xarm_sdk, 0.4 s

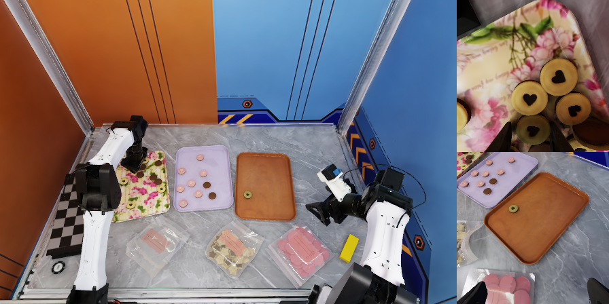R 271 -331 192, 57 51 -64, 66 -76 -1, 93. L 519 317 19, 8 24 -97, 97 -23 3, 36. Camera -128 -62 881, 64 0 -77, 0 -100 -1
right.set_servo_cartesian([271.1, -331.2, 191.7, -179.3, -50.0, 40.4])
right.set_gripper_position(844)
left.set_servo_cartesian([518.7, 316.8, 18.6, 178.5, -14.5, 76.9])
left.set_gripper_position(331)

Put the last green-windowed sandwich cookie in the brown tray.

right.set_servo_cartesian([271.2, -331.2, 191.7, -179.4, -50.0, 40.5])
right.set_gripper_position(847)
left.set_servo_cartesian([521.3, 317.2, 19.8, 177.5, -14.6, 77.1])
left.set_gripper_position(267)
